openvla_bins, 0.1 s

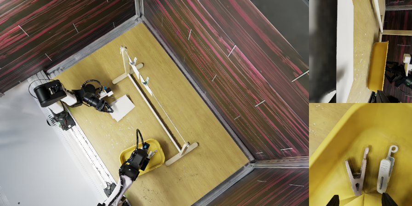R -70 297 1590, 20 -19 96, 88 46 -10, 49. L -257 47 1660, 84 49 23, 28 -3 -96, 40. Camera 1675, 0 -23 -97

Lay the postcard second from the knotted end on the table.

130 119 113 139 127 121 141 119 119 117 136 133 129 114
